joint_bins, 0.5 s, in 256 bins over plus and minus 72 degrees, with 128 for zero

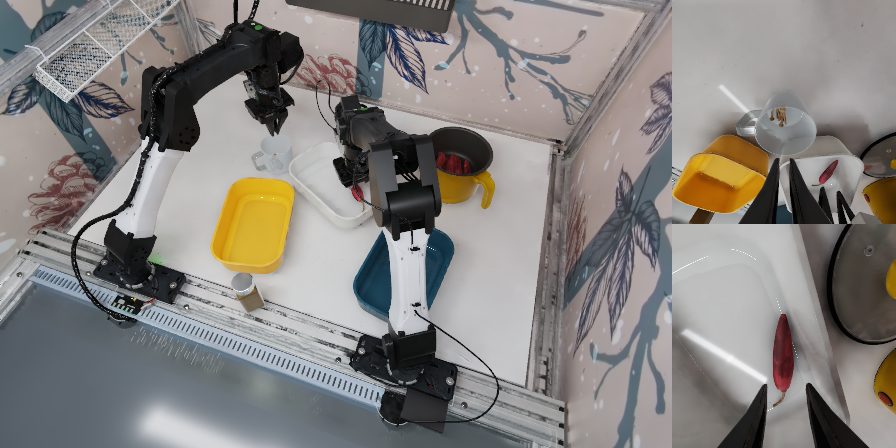R joints 32 121 93 -51 6 -9, 389 -81 58, 22 3 -98, 63 -76 12, 40. L joints -20 135 134 -90 1 -71, 424 152 128, -2 0 -100, 79 -62 -1, 11. Camera -252 -246 842, 53 18 -83, 33 -94 0

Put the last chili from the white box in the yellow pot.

128 128 128 128 128 128 111 128 128 128 128 128 128 30
